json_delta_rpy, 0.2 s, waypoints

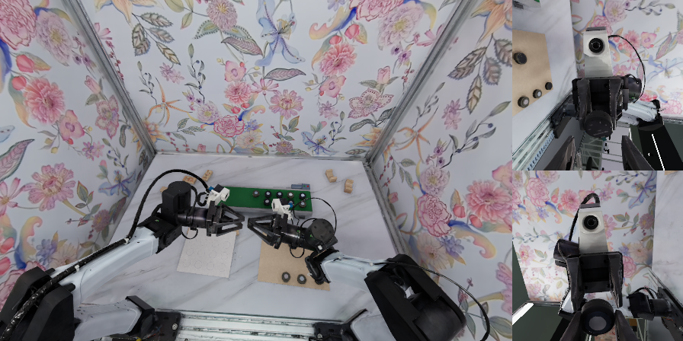R 241 -8 237, 17 98 13, -6 14 -99, 28. L 241 35 244, 2 -99 -17, 1 -17 99, 43. Camera -44 -36 809, 65 4 -76, 6 -100 -1

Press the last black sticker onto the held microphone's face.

{"right": {"position": {"x": 0.0, "y": -1.5, "z": 1.0}, "rotation": {"roll": 0.3, "pitch": -0.3, "yaw": -0.3}, "grip": 0.23}, "left": {"position": {"x": 1.8, "y": 3.8, "z": 2.0}, "rotation": {"roll": -0.1, "pitch": -0.3, "yaw": 0.6}, "grip": 0.47}}
